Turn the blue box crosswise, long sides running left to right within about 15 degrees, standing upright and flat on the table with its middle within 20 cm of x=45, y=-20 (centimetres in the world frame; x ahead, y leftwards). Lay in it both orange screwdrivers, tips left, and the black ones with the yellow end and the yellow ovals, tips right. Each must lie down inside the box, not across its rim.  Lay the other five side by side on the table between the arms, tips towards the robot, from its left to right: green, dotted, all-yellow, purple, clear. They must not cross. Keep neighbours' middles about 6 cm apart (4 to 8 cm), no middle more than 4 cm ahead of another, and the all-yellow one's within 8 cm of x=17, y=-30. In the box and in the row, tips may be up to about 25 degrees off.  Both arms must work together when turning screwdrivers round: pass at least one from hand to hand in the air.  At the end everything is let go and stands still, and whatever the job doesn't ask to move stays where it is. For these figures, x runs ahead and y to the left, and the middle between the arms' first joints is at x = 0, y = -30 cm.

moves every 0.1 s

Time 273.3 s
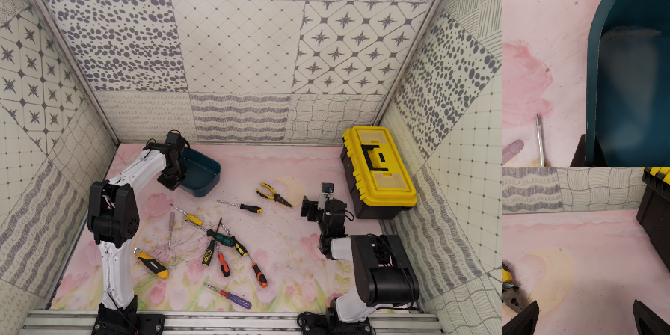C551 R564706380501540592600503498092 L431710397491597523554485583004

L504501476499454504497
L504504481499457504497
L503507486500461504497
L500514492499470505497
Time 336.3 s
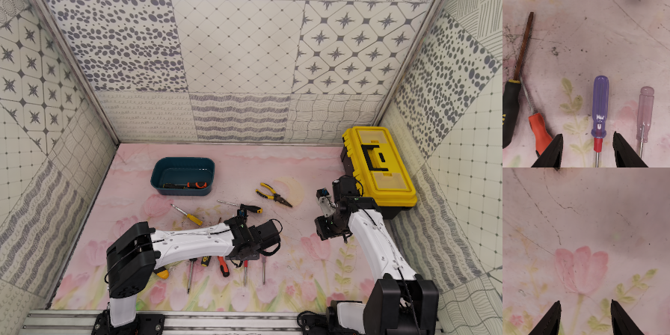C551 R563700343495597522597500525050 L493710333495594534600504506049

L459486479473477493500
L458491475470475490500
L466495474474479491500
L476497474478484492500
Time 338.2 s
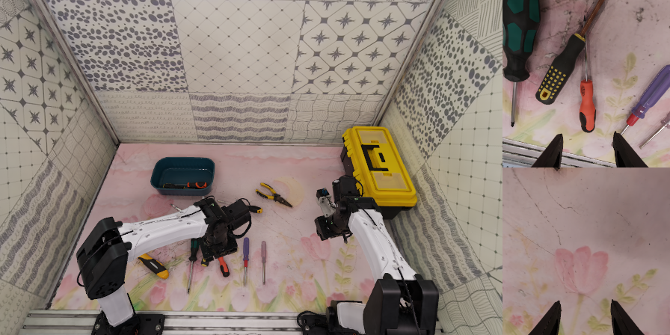C551 R563700343495597522597500525050 L478708326500600500593500536049

L506529508502498497491
L503542505501497499491
L500547503500497501495
L501544504499498501500
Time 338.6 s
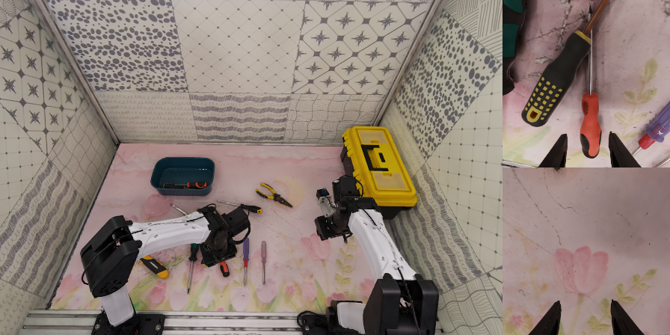C551 R563700343495597522597500525050 L477716325500600499593501537041

L502532506
L503522506
L503513505
L503510504
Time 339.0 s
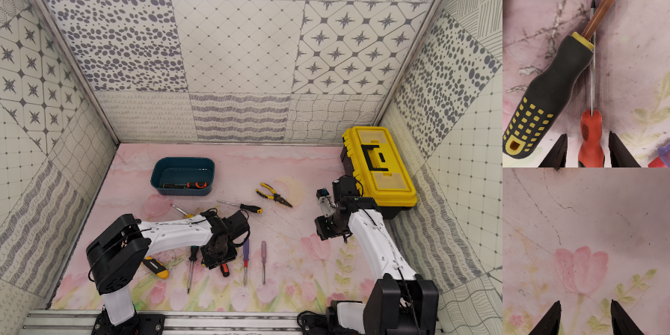C551 R563700343495597522597500525050 L477723326500600499592501538041

L502509503
L501508503
L500508502
L500508502
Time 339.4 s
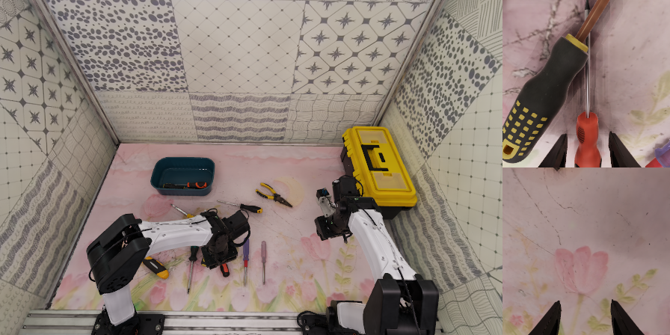C551 R563700343495597522597500525050 L478724326501600500592500539041

L499507501499500501466
L499505500499500501466
L501501497500500501483
L502500494500500501487
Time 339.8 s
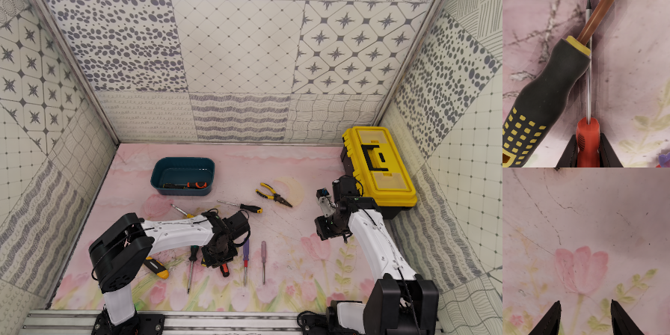C551 R563700343495597522597500525050 L478725326500600499592500539021

L504498485500500501487
L506496478499499502487
L506489471
L505482469498500503490
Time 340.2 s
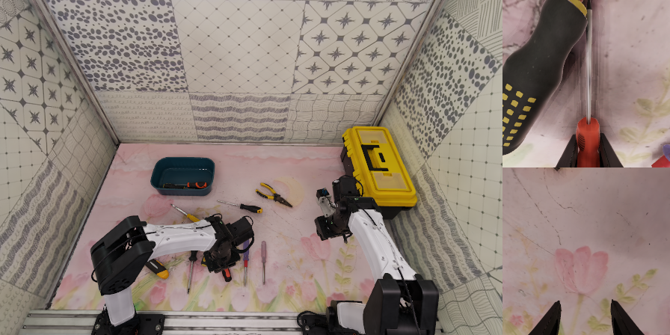C551 R563700343495597522597500525050 L480725321498600499592502538021

L503470478
L503459487500498500490
L507455497502498497490
L507457500503499495490
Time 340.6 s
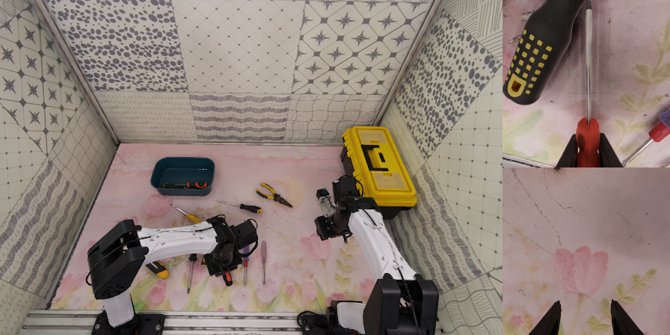C551 R563700343495597522597500525050 L481719318497600498592504539021

L503470498502499497490
L501480496
L501485496
L503485498
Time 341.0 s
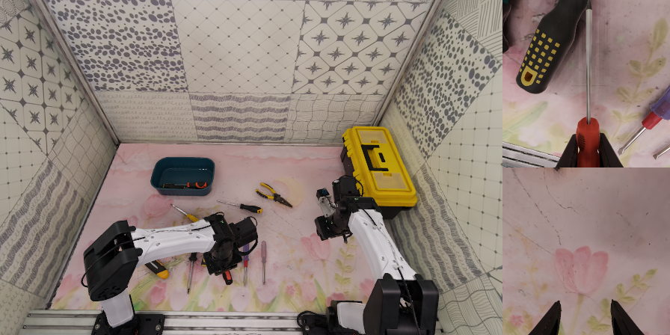C551 R563700343495597522597500525050 L481715318497600498592503540021

L503485498
L504485499501501497490
L504486499502501497490
L503490500
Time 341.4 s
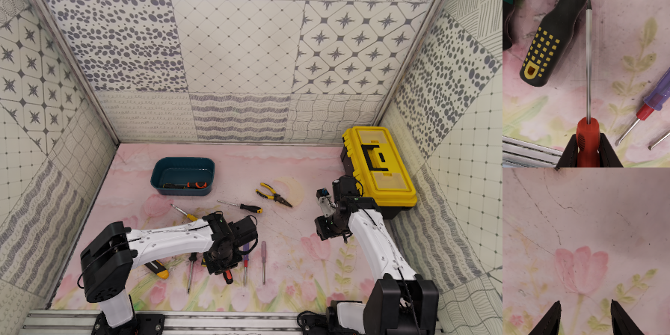C551 R563700343495597522597500525050 L482712318499600499592501539021

L501496499
hold
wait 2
L497499509500497500490
L493496516500494499490
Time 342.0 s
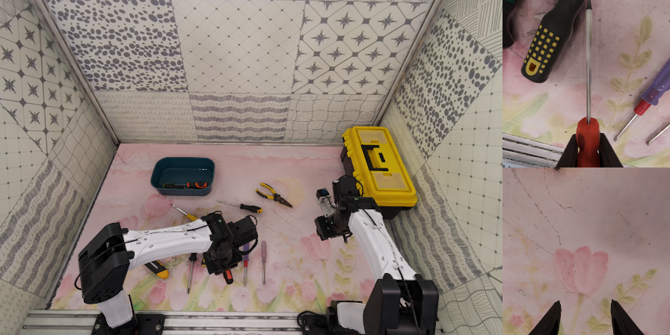C551 R563700343495597522597500525050 L482711318500600499592500540021

L487490534501489497490
L481485549503484495490
L477480561504481493490
L476478565505481492490
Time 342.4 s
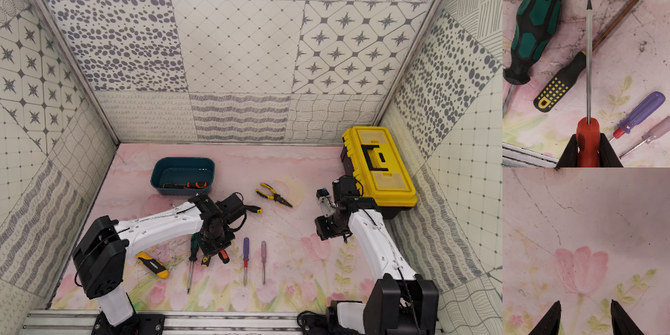C551 R563700343495597522597500525050 L477708331503600502584496555021

L476479566506481492490
L476482566506481492490
L475488567506481493490
L475494568505481494490
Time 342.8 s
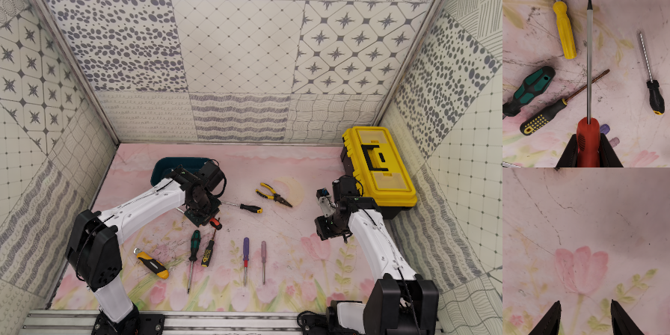C551 R563700343495597522597500525050 L468698353511599512567483572021

L476500569505480495490
L476501570505480495490
L476502571506479495490
L475502574508478495490
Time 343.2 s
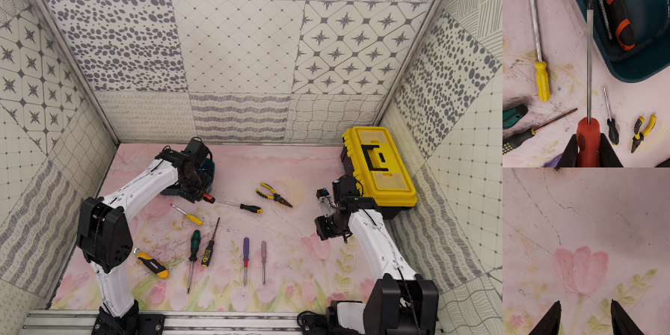C551 R563700343495597522597500525050 L459696375512597520549476584021

L474505574508477495490
L474508574508476496490
L472511575509476497490
L470514575509475498490
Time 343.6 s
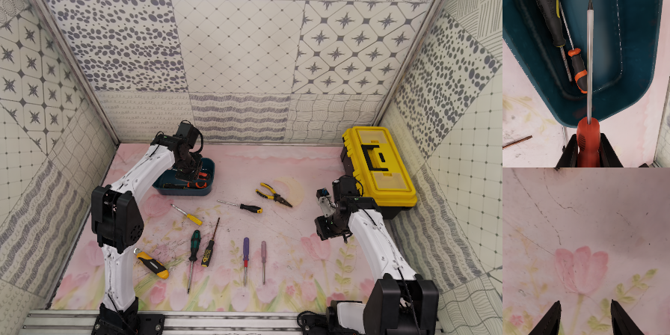C551 R563700343495597522597500525050 L451696400511594532523466591021

L472516570509477499490
L474518566509479500490
L480528547506484501490
L485537531502489501490
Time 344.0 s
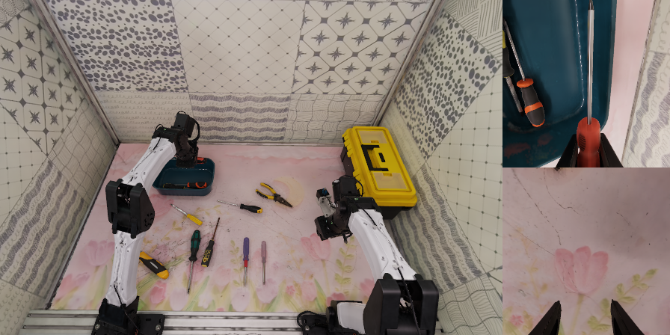C551 R563700343495597522597500525050 L445699417505591541506459591021

L489550515498493502490
L492558511497496502490
L492561508496497503490
L492560506496498503490
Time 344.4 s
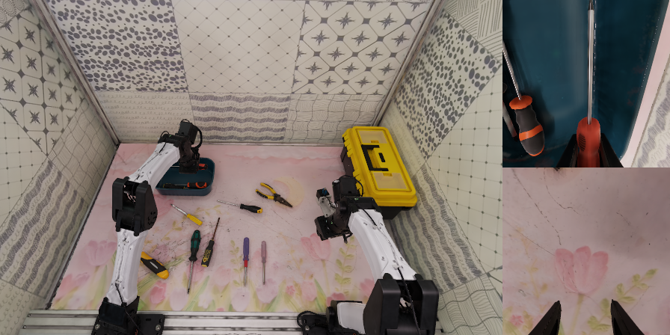C551 R563700343495597522597500525050 L445711418503593537503463593021

L492547506498498502490
L492535505
L492524507
L492519507
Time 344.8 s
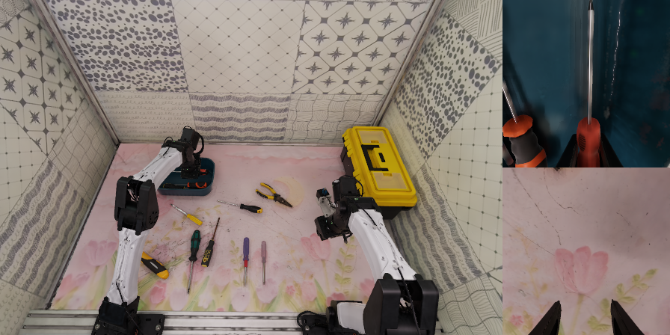C551 R563700343495597522597500525050 L445718418503593536503464593021

L492517506
L492517505
L492517504
L492517504
